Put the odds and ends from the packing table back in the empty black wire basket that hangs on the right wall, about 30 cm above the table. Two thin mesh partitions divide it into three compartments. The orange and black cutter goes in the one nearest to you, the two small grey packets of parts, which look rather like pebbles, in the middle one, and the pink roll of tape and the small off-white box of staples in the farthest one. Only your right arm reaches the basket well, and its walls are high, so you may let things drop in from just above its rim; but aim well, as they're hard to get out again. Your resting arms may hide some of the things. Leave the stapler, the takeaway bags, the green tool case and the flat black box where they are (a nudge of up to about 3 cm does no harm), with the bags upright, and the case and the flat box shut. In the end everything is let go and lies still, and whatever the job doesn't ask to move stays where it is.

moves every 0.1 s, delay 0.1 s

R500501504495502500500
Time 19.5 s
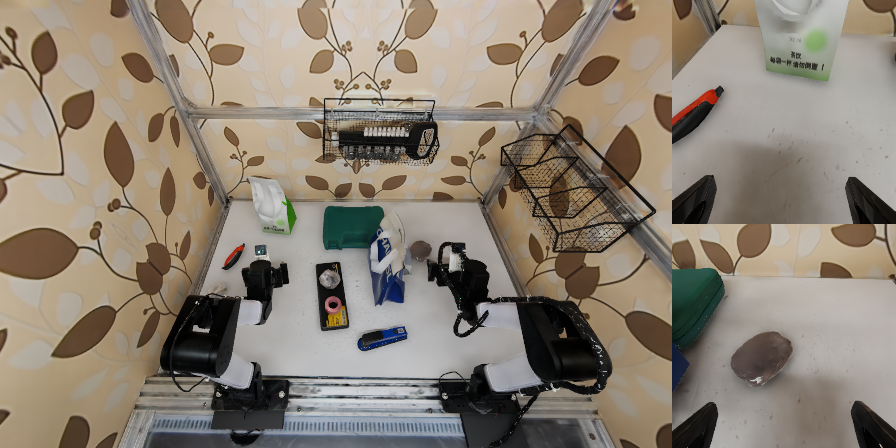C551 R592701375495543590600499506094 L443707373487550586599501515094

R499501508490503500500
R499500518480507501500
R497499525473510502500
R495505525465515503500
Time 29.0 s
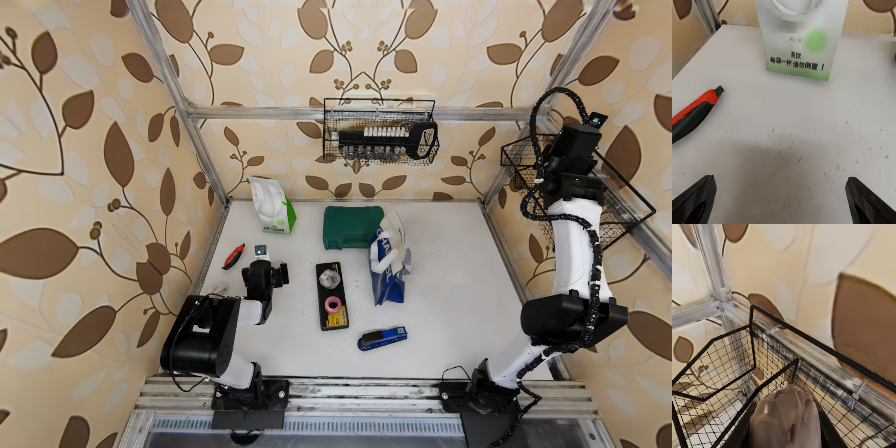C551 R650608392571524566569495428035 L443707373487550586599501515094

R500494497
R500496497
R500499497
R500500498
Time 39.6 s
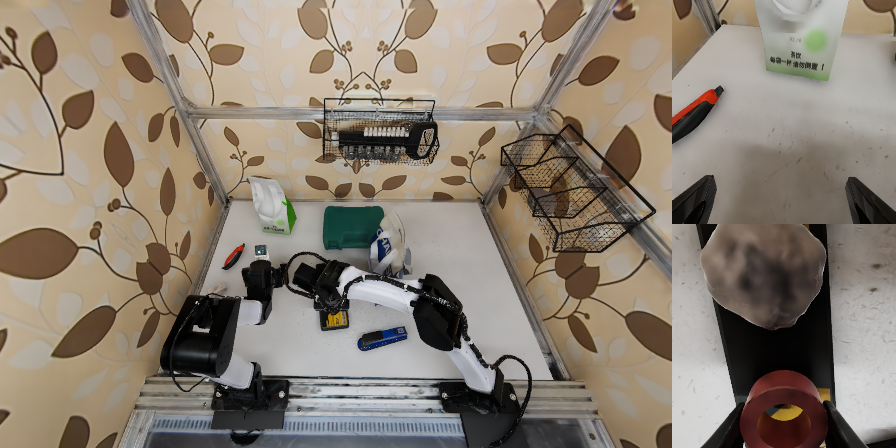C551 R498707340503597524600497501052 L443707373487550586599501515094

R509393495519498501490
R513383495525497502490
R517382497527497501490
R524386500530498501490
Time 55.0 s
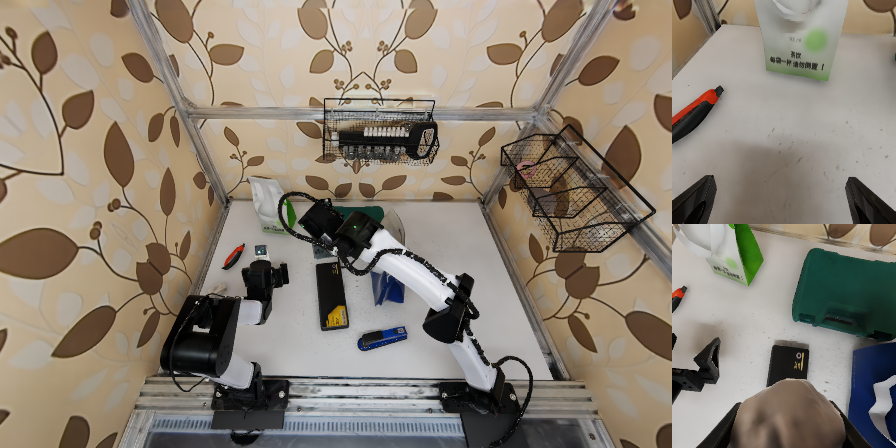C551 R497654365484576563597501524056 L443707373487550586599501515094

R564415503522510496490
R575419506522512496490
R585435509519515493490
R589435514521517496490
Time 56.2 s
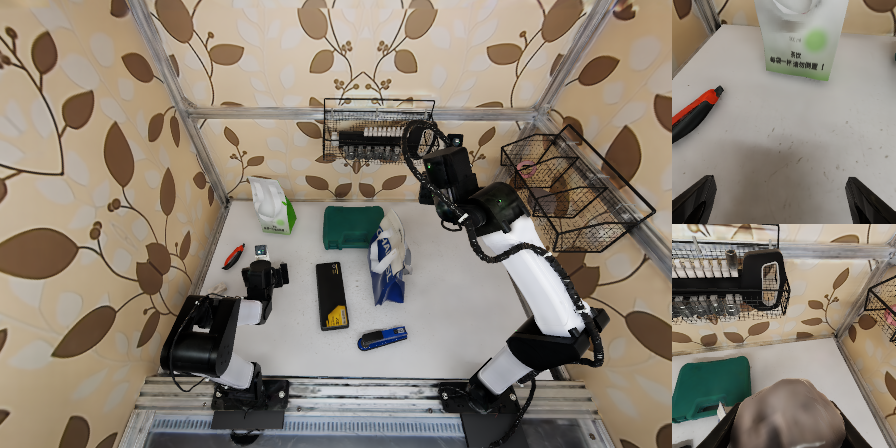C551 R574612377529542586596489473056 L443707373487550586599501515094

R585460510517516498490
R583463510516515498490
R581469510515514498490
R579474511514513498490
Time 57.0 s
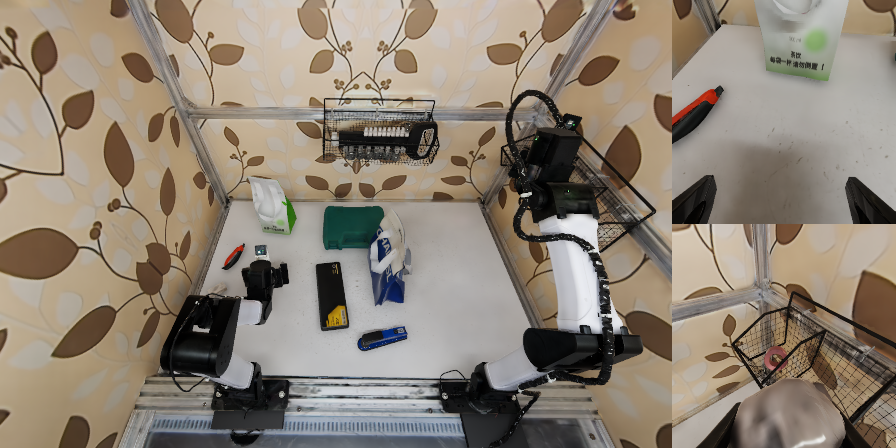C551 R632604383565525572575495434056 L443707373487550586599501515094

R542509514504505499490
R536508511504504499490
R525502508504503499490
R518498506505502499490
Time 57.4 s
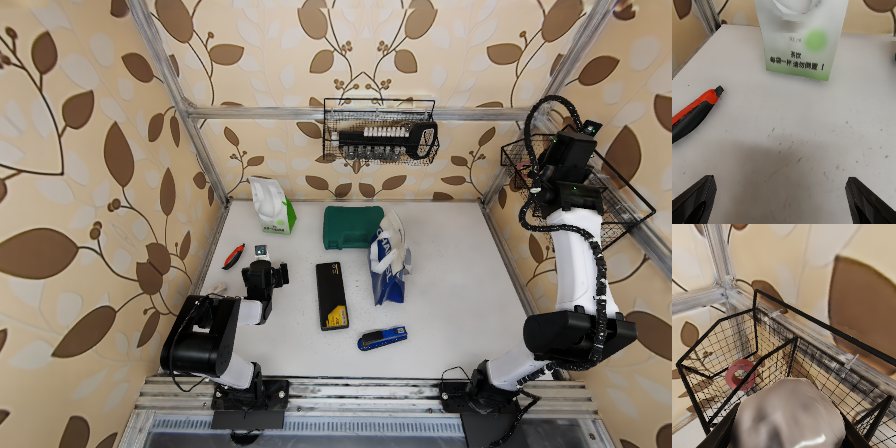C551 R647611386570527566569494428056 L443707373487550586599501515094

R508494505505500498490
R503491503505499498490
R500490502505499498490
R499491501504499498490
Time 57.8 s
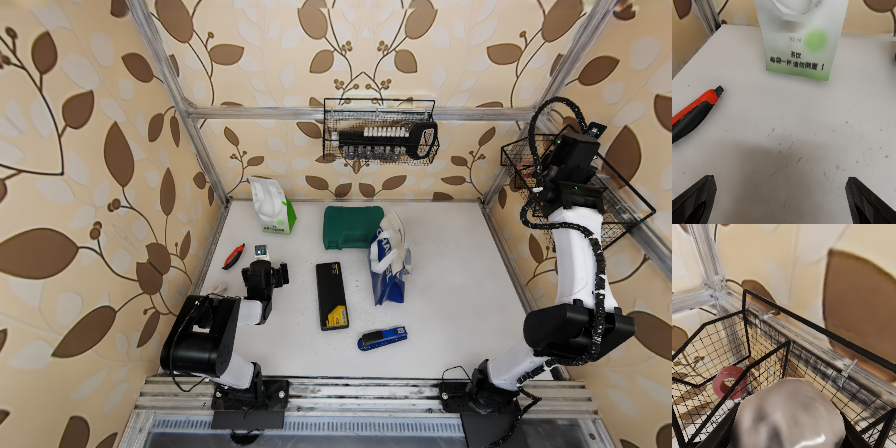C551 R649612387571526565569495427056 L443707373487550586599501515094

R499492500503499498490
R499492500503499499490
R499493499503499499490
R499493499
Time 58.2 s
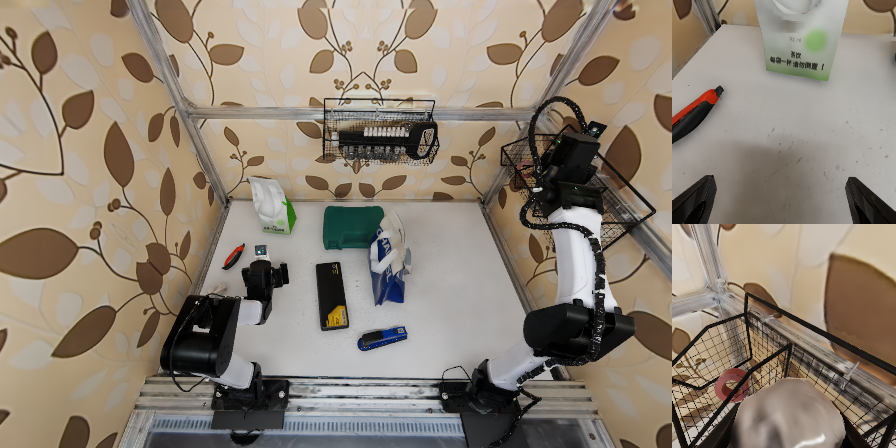C551 R649611388571525566569496428056 L443707373487550586599501515094

R499494498
R499495497
R500495497
R500496497
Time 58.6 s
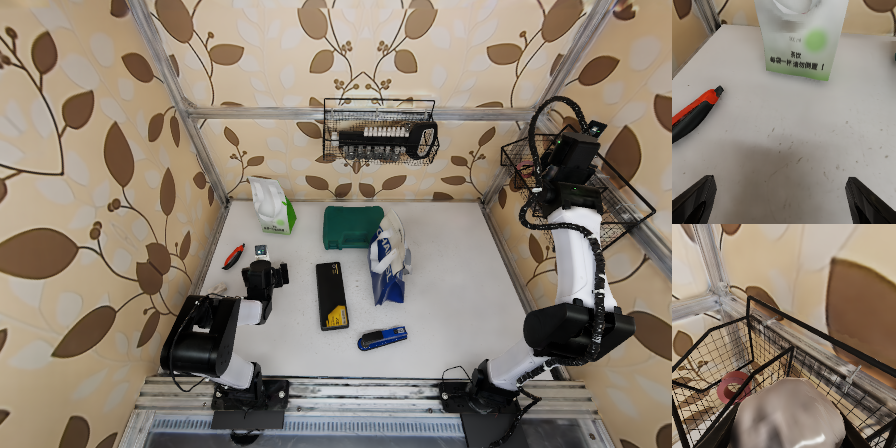C551 R649611388571524567569496428056 L443707373487550586599501515094

R500497497
R499496497
R499497497
R499497497
R499499499
hold
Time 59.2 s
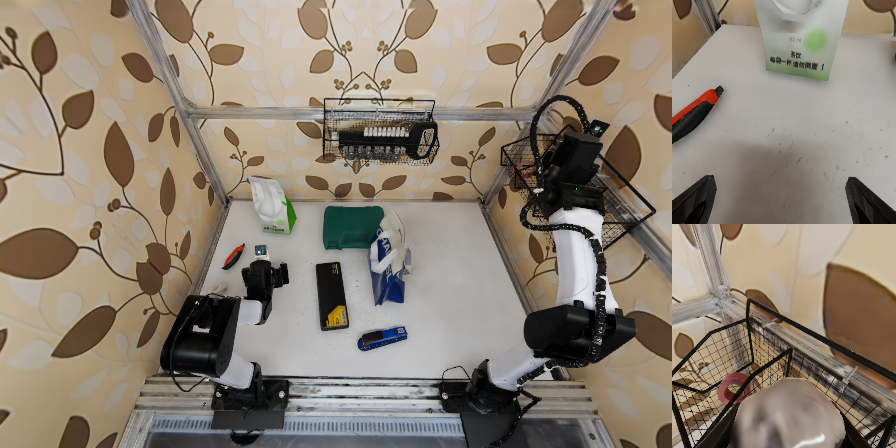C551 R649609387571523567569497428056 L443707373487550586599501515094

hold
hold
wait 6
R500501500499501500530 L495500498496503501500
R501502500499501500530 L489500496493507503500
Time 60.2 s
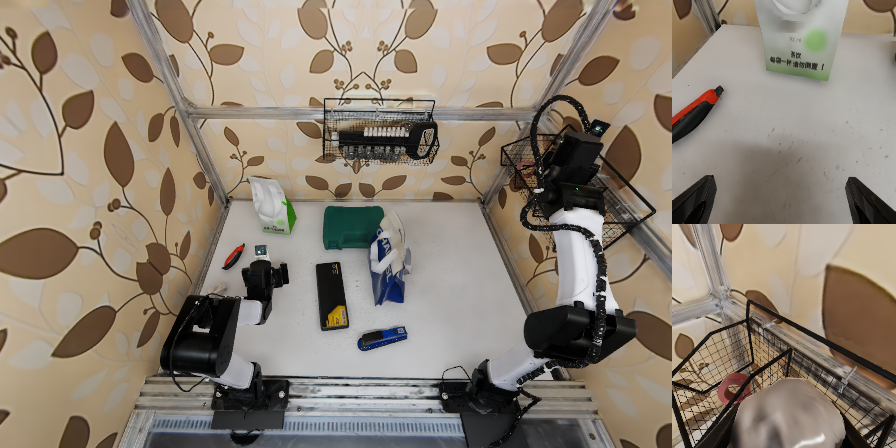C551 R649609387571523567569497428059 L443707373487551585599501515094

R501502500499501500525 L477499491485514506500
R502501500 L471496490480520508500
L469497486474527510495
L472504480468532510495
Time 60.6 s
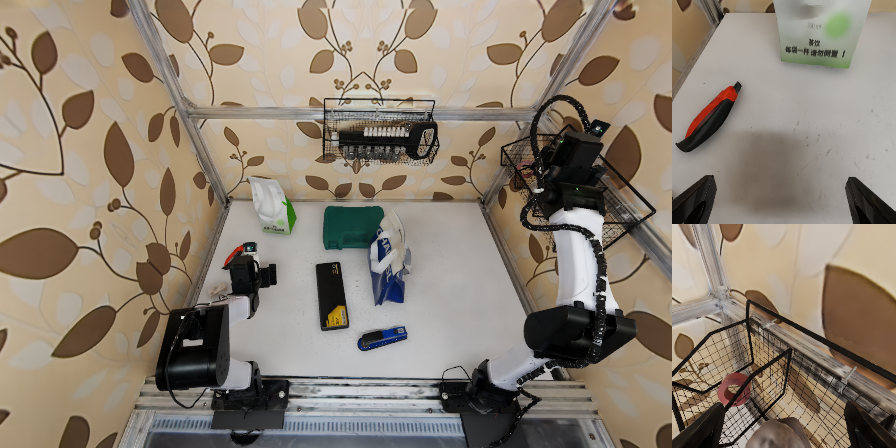C551 R649609387571523567569497428084 L430704372490561579599509505092

L475512472464536510494
L476516467461537509500
L478520463460538508495
L478519460459537507500
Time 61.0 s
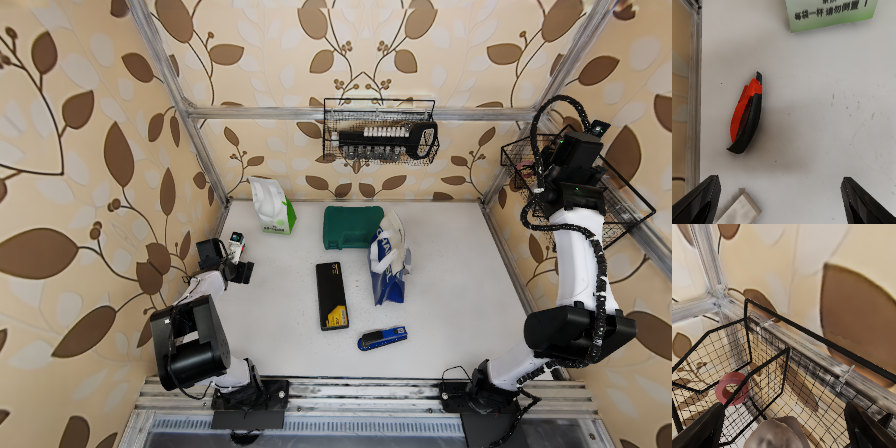C551 R649609387571523566569496427084 L416703369499582557595519474086

R500502502 L479515460462535506500
R500502501 L479512461464533505500
L480510462467529505500
L481508463469526505500
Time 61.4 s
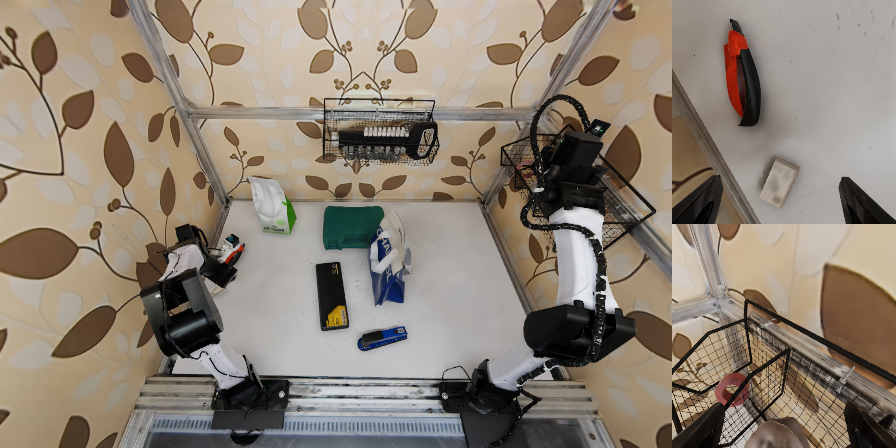C551 R649609387571523566569496427084 L405704364504596529581514443084

L484506466472522504495
L486504469476519503495
L490503473480515501500
L493503475483511500500
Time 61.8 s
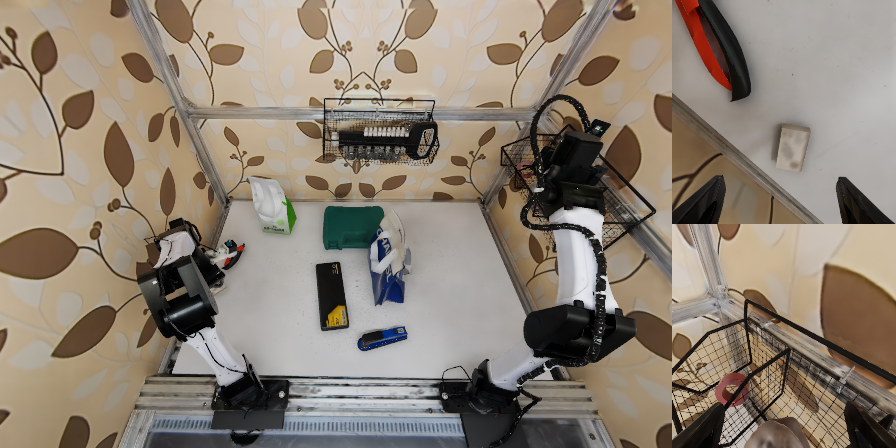C551 R649609387571523566569496427084 L398704360500599510568507427080

L497502479487507499500
L500502483490504498500
L502502486492502497500
L503502489494501497500
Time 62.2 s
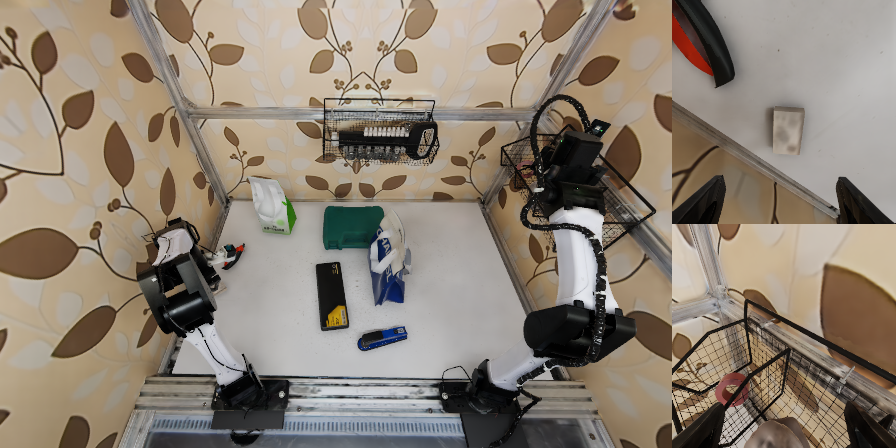C551 R649609387571523566569496427084 L397704357499600503564504423080

L503502490495501497500
L503502490495501496500
L503502491495501497500
L502502494497500498500
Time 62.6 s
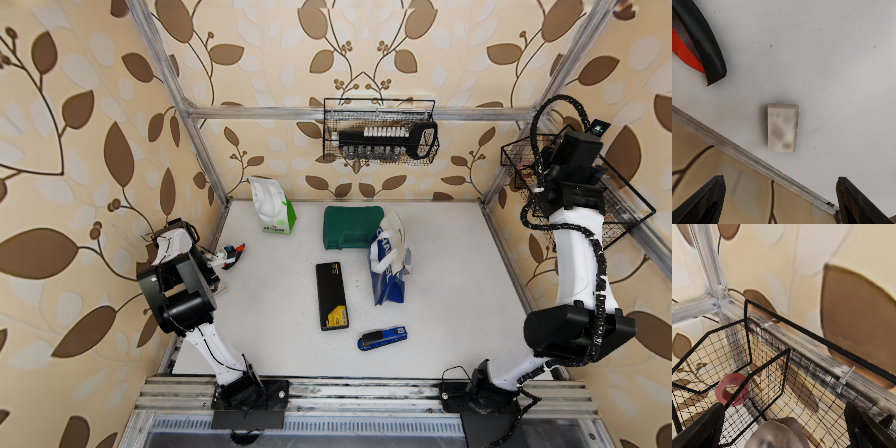C551 R649609387571523566569496427084 L397705356500600500563500423080

L503501496
L501500499
hold
hold
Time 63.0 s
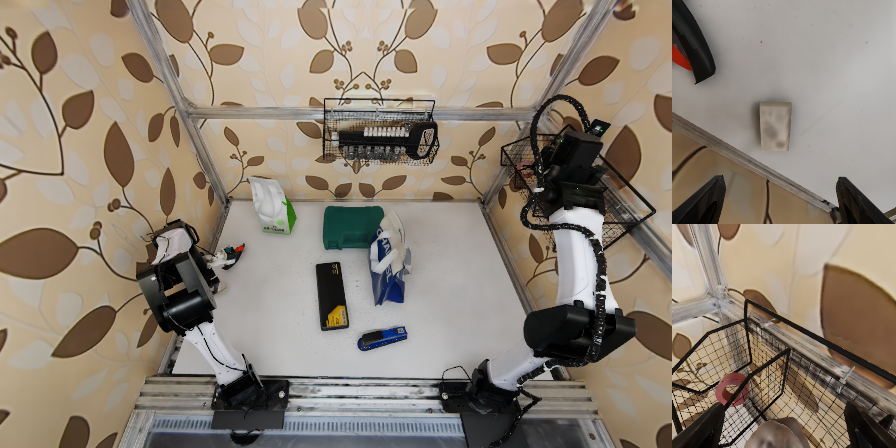C551 R649609387571524566569496427084 L397705355501600498563498422080

L500512503500501499500
L500524507500503499500
L500537507500503499500
L501545507501503500500
L502540506
L500531508503502501500
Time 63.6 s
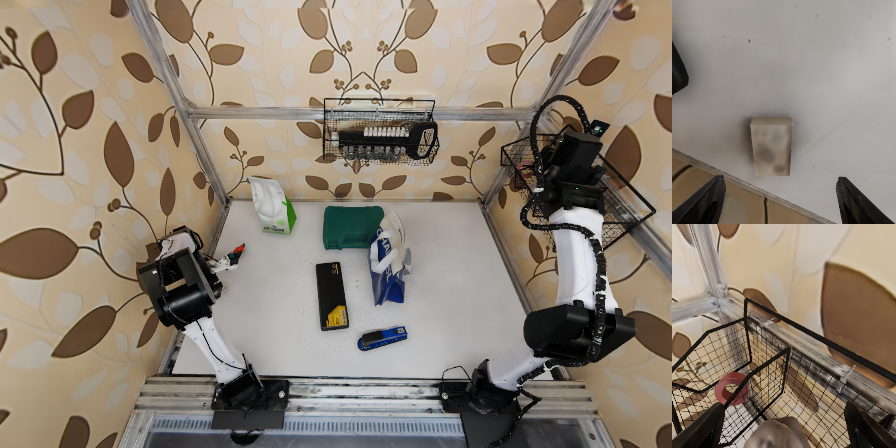C551 R649610387571524566569496427084 L397716354503600495562495421080

L499518509504501501500
L499510508503501501500
L502506505
L503505504
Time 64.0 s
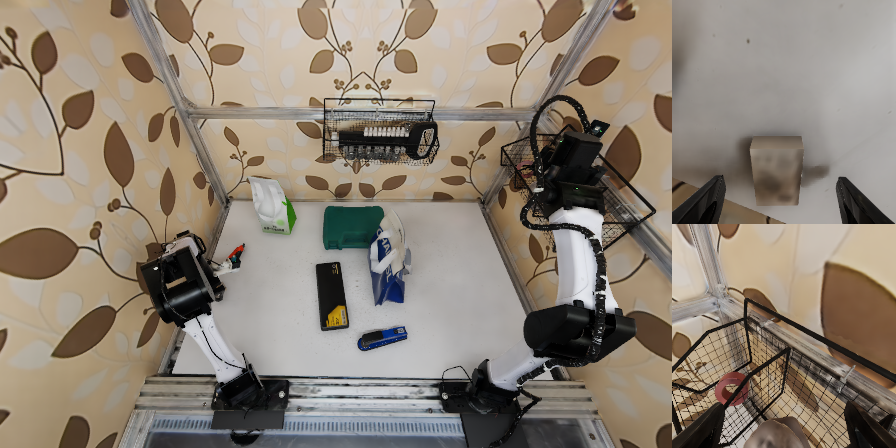C551 R649610387571524566569496427084 L396720356502600498561497421080

L503506503
L503506502
L503505501
L503503500
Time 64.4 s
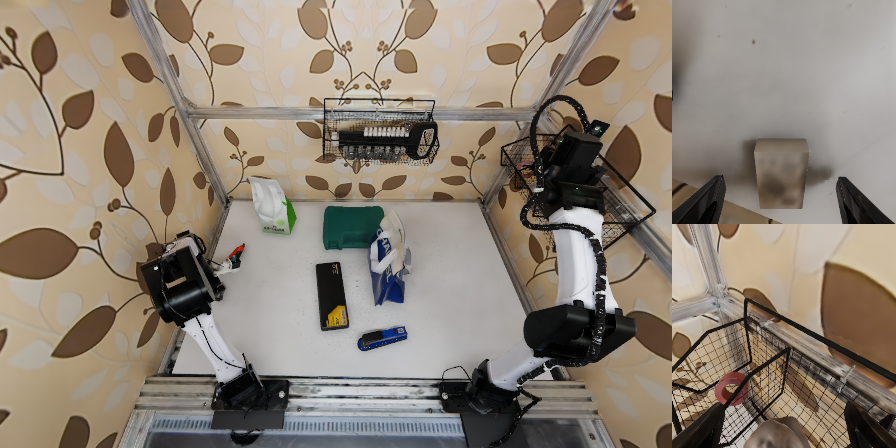C551 R649610387571524566569496427084 L396721356501600498561498421080

L502502500
hold
hold
hold
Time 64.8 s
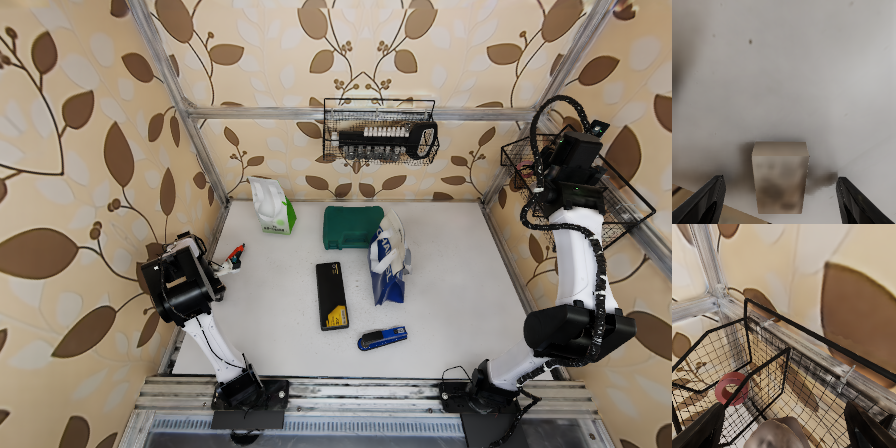C551 R649610387571524566569496427084 L396721356501600498561498421080

hold
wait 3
L501501501500501500472
L502502502500501500472
L502502502500501500460
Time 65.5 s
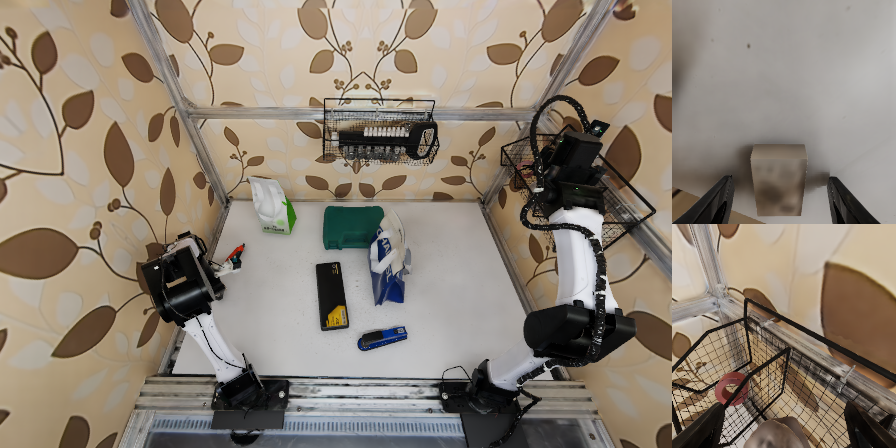C551 R649610387571524566569496427084 L397721356502600498561498421053

L501501501500501500460
L500500501500500500460
L499500500500500500470
L500500501500500500470
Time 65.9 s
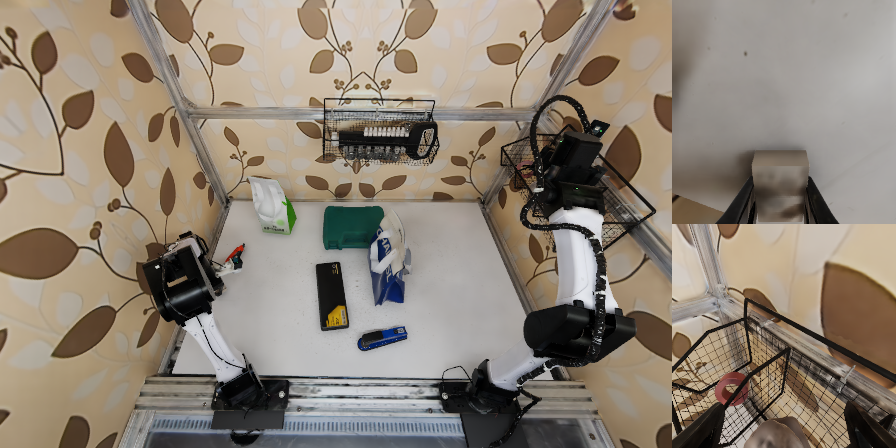C551 R649610387571524566569496427084 L397722357502600498560497420031

L499500501500500500470
L499489500
L500478501
L517464498500494500490
L534451496501489501490
L558450492502482501490
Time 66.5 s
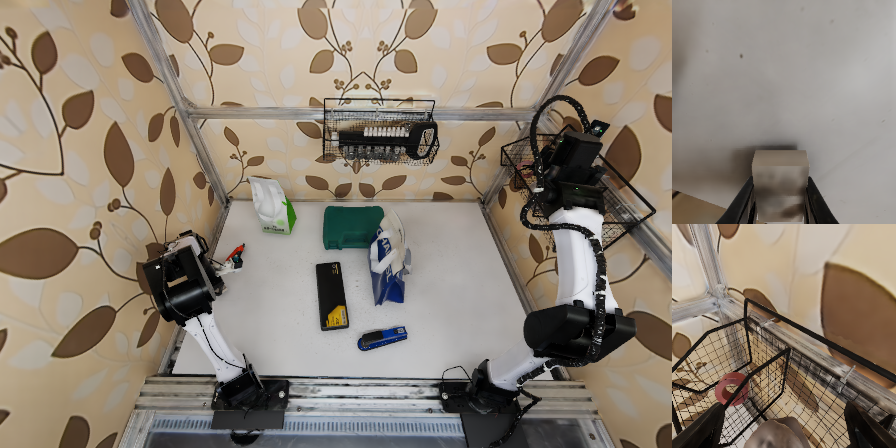C551 R649610387571524566569496427084 L401718356503600496562495421031

L572454487502475502490
L579468480500470500490
L579478479499466500490
L577482480500463500490
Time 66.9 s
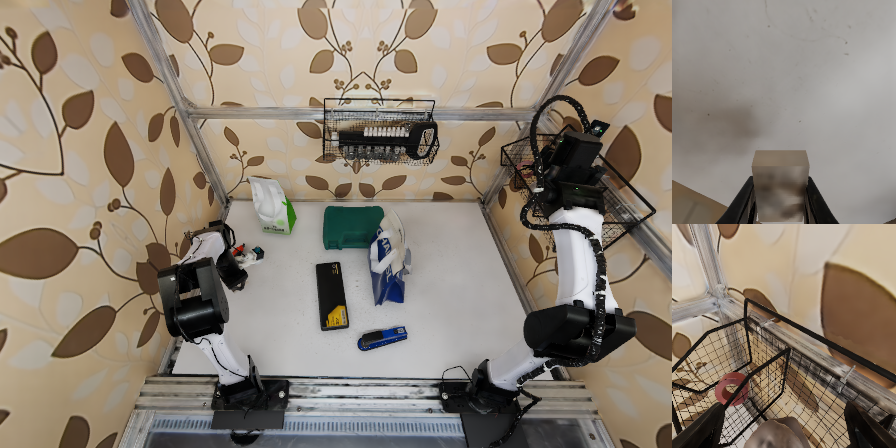C551 R649610387571524566569496427084 L427707353502600497574497432031

L576482482501461501490
L573483484502461501490
L571484485502460501490
L566487485502461501490
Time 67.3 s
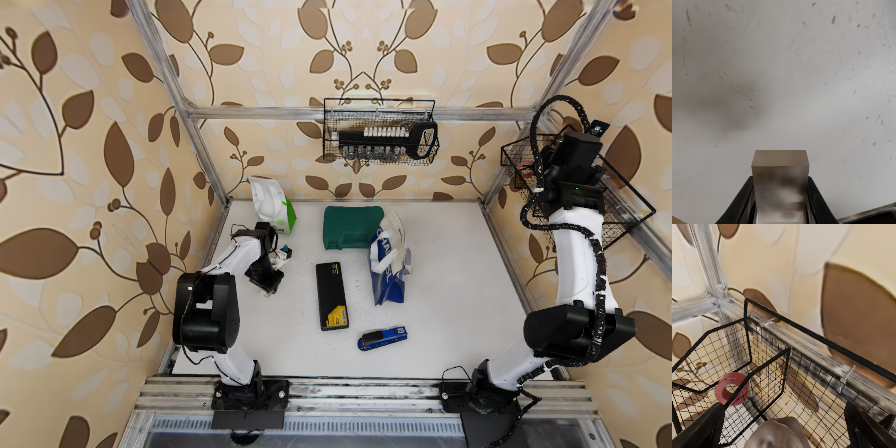C551 R649610387571524566569496427084 L454704348501600497589498454031

L564488486502462501490
L560489489503463501490
L558489493503465501490
L554493497503467501490
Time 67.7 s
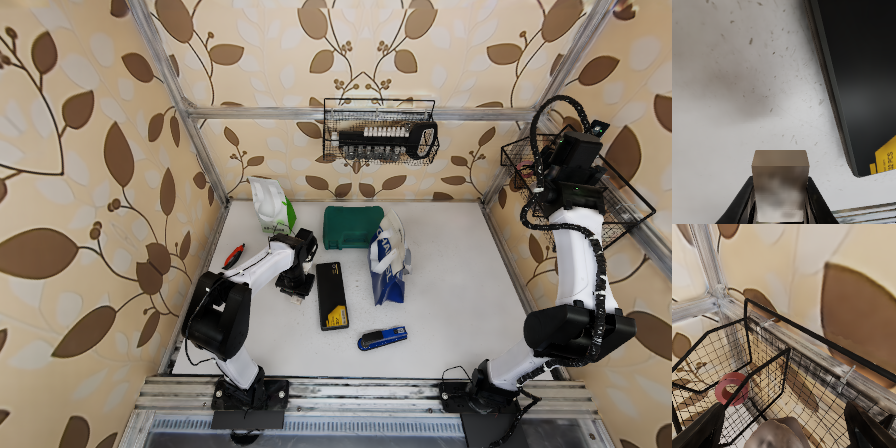C551 R649610387571524566569496427084 L477703342500600497598499479031

L551497498503468501490
L544503498503471501490
L540506500503474501490
L527513504504480500490
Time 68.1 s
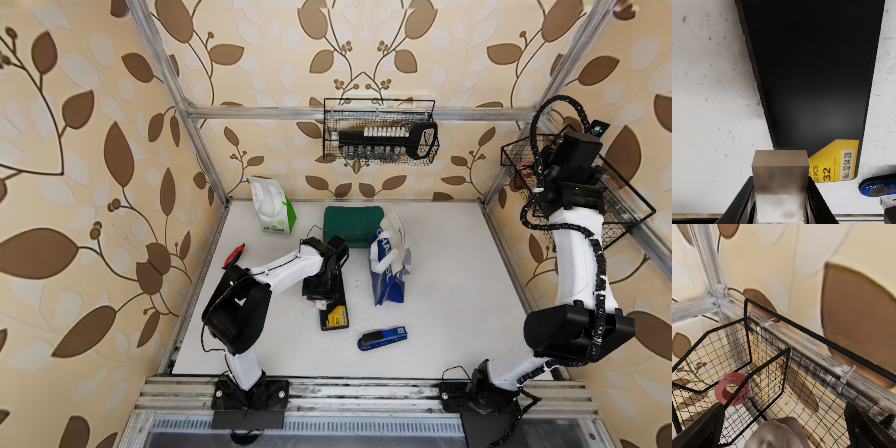C551 R649610387571524566569496427084 L493706338499600495600501501031

L516518508505485500490
L507517510505489499490
L501517509505492500490
L499511508504495500490
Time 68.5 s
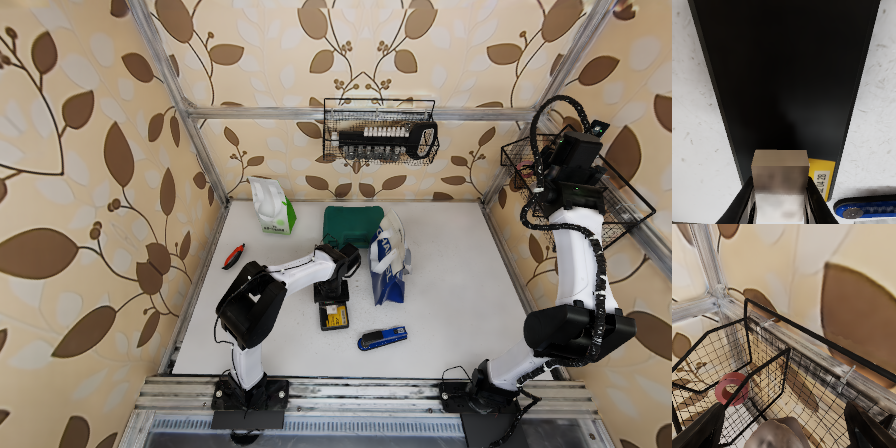C551 R649610387571524566569496427084 L498713338499600495599501510031

L499504508504496500490
L500499508504497500490
L498498506504497501490
L497498505503497501490
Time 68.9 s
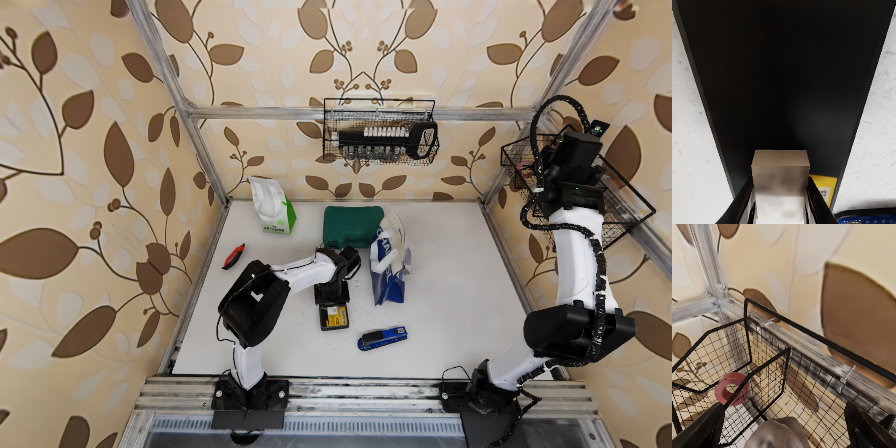C551 R649610387571524566569496427084 L499714338500600497599500511031

L497498505503497501490
L497498504503498501490
L497498504502499501490
L497497503
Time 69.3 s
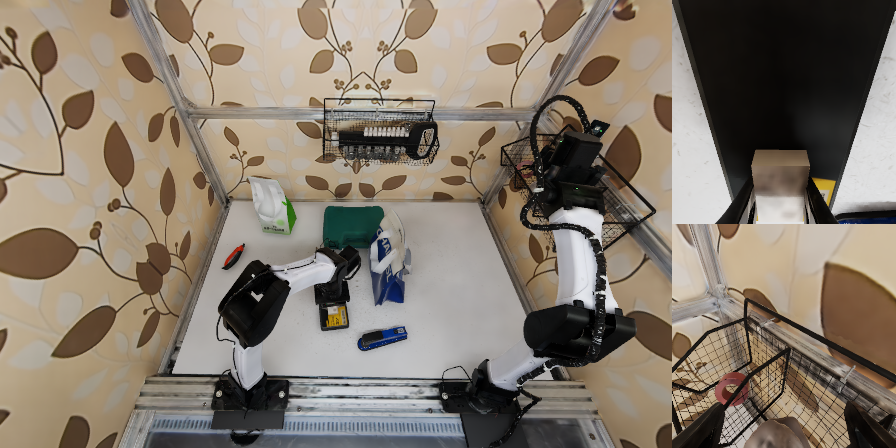C551 R649610387571524566569496427084 L498715339500600498599501513031

L498497503
L499497502
L499497502
L500497501
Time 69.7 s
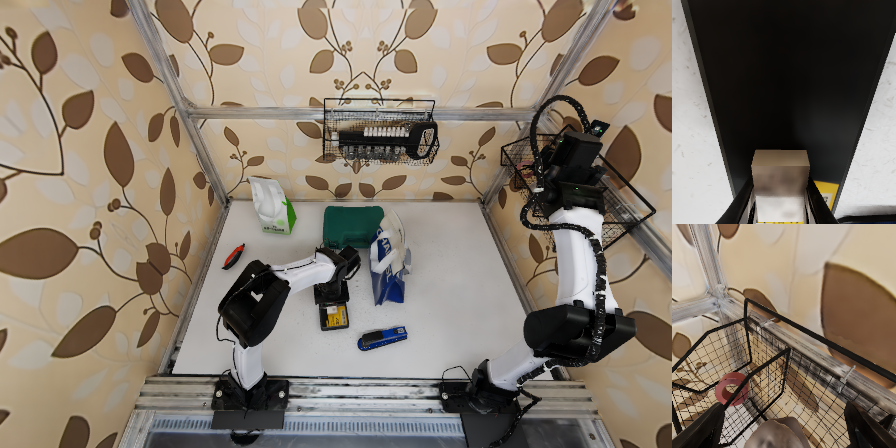C551 R649610387571524566569496427084 L498715339499600498599501513031

L500497501
L501497500
L501497500
L501497500
L501497500
L501497500
L501498500
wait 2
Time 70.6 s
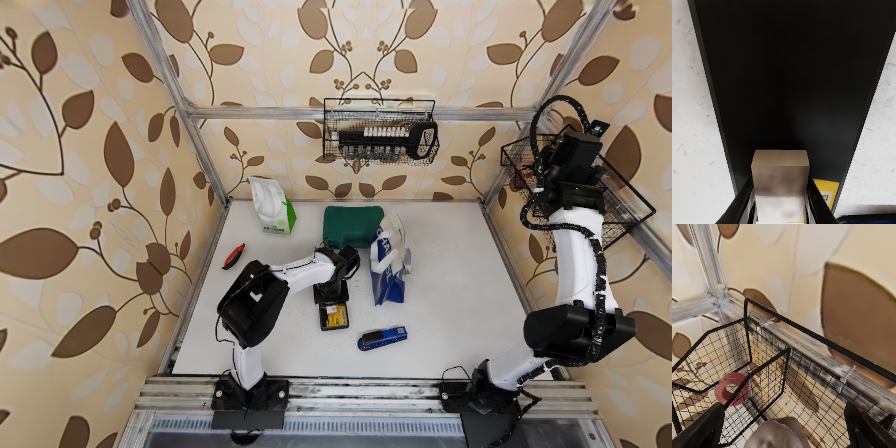C551 R649610387571524566569496427084 L498714339499600498599501513031

hold
L501499501500500500540
L501499501500500500540
L501499501501500500533
hold
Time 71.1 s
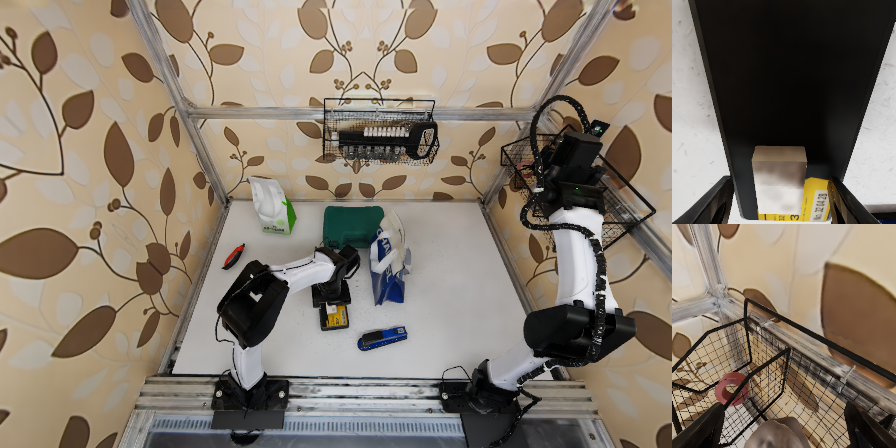C551 R649610387571524566569496427084 L498714340499600499599501513070

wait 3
R488498496500497501500 L500490500
R476497493499495501500 L500478499
R452496484497491502500 L483463504502502500508
R432494477495487503500 L466453508503504500508
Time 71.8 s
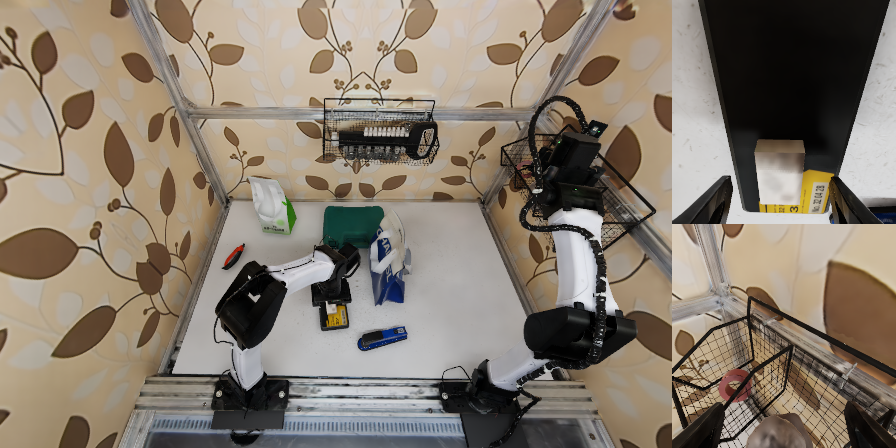C551 R644609387568524569572496430084 L498709340500600500599500513073

R420497470494485504500 L440462513504508501505
R420501465492486504500 L423475517505511502500
R422511465490487504500 L415492518505515503500
R423518466488488503500 L415504516505518504500
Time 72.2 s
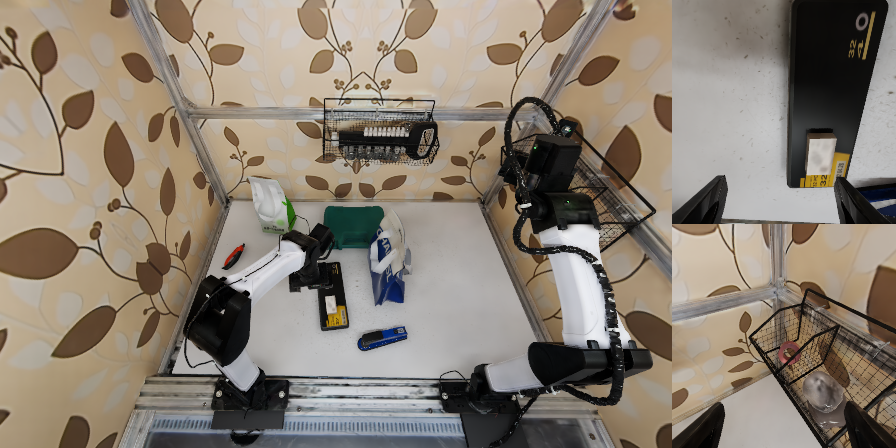C551 R614604379550527582586497448084 L476696348503600509599496511077

R425522467487489502500 L421506523506520503500
R427521466487490501500 L426505531508522501500
R429518465488491501500 L431503542509523499500
R431515465490492501500 L435503547510524499500
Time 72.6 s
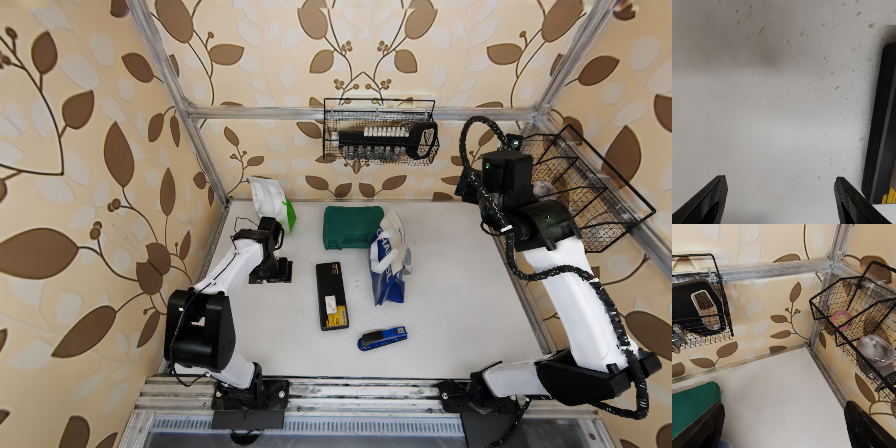C551 R584608369531537588595496468084 L447696354501599514600499502077

R431520468490493499500 L440503556510524498500
R431526470489493498500 L442503560511524498500
R431527471489492497500 L445505561511523497500
R432525470489492497500 L448507559511522497500
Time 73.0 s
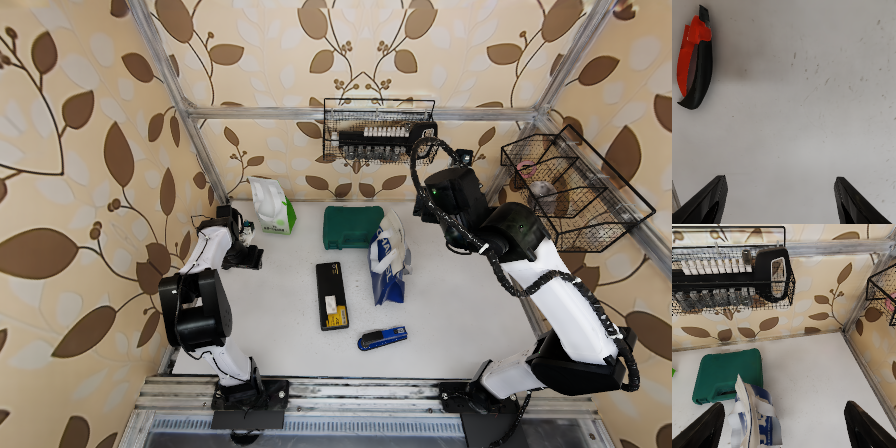C551 R555613360514545588599496486084 L425696370504597522599499487077

R433526470489492497500 L456512553510520497500
R433529471489492497500 L463516548509518496500
R435537472488492497500 L474522539507515496500
R435542472487490497500 L481526533506513496500
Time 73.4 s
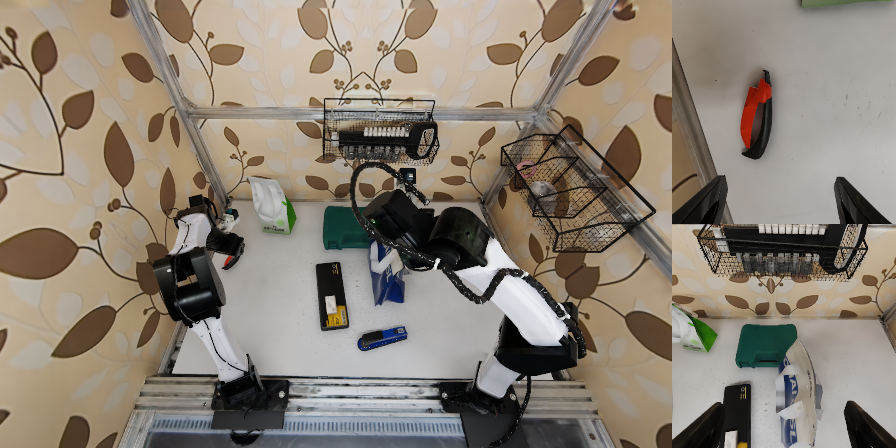C551 R529620351501553585600497501084 L409698385508595529596500474077

R437551473484490497500 L491528524504510496500
R437557474481490498500 L497528519504507496500
R446570478476492497500 L500520515503505496500
R454580480473494495500 L501514512503504497500
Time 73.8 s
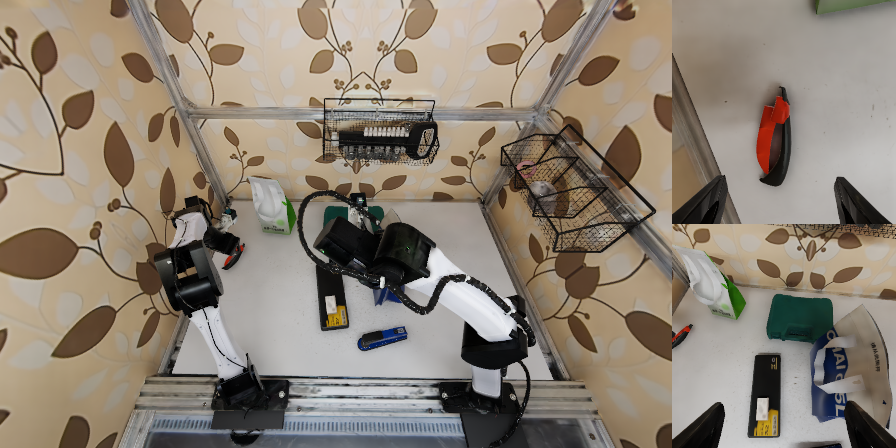C551 R508635344491566574599498513084 L406704389510595530595500468077

R470589484470498493500 L502512509503503496500
R480595487469500492500 L502511509503502496500
R488596491471502493495 L502511508502502496500
R492592495473503495495 L502512507502502496500
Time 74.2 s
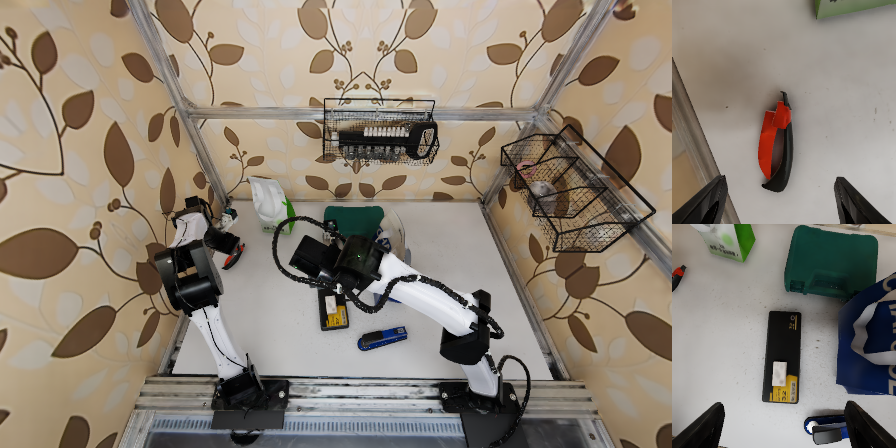C551 R500662340494585552598496517083 L406704390511594531594500467077

R492583498478503497500 L501511506501502497500
R491577499481502498500 L500507504
R491572499485502498500 L500502502
R493569500487501498500 L500499502
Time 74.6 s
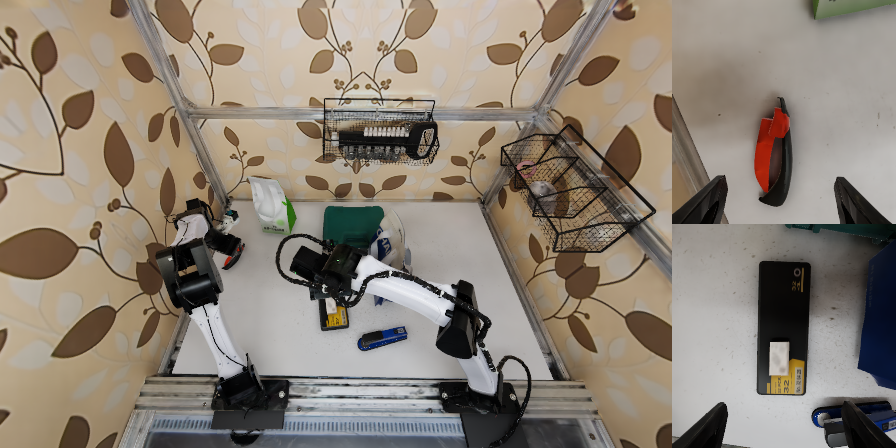C551 R499685339497594534599497515080 L407707391514594531594497465077

R495564501490501498500 L500498501
R497559502492501498500
R499554503494501498500
R500551504496501497500
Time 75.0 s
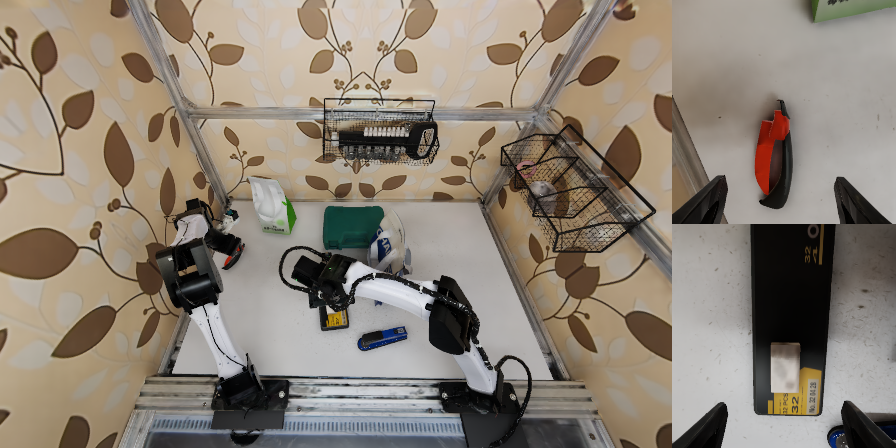C551 R497701340497596527599499514080 L407707391515594532594497465077

R502544503497500497500
R503538503498500496500
R505527501498500496500
R505519501498500496500
